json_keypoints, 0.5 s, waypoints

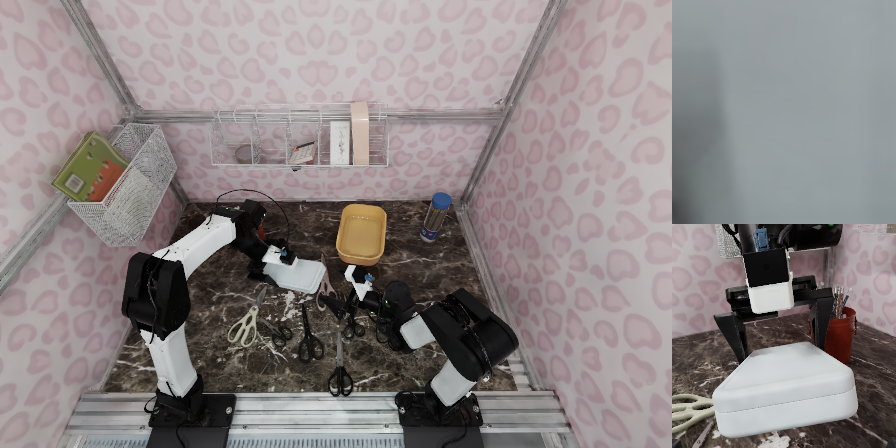R 270 -41 172, 43 90 0, 90 -43 -6, 89. L 338 109 126, -11 -52 -85, -93 36 -9, 82. Camera -113 -59 885, 64 1 -77, 0 -100 -1
{"right": {"points": [217.8, -149.4, 171.9, 220.3, -17.6, 175.9, 318.8, -64.7, 169.0]}, "left": {"points": [351.9, 171.3, 227.6, 290.8, 127.8, 120.9, 386.0, 91.1, 130.5]}}

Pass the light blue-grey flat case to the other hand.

{"right": {"points": [218.3, -149.6, 171.2, 220.3, -17.9, 176.0, 319.0, -64.5, 168.9]}, "left": {"points": [351.7, 167.5, 235.3, 308.6, 112.1, 133.1, 366.7, 91.0, 138.9]}}
